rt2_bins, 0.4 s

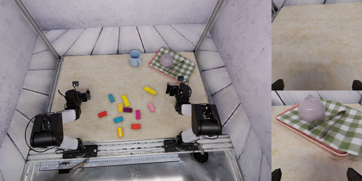R 389 -323 81, 91 -2 -41, -4 -100 -3, 90. L 384 325 72, 88 7 -47, 4 -100 -8, 90. Camera -116 -20 955, 48 -3 -88, -6 -100 0

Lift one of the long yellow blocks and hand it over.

0 125 143 135 127 140 158 106 128 128 128 128 128 128 0
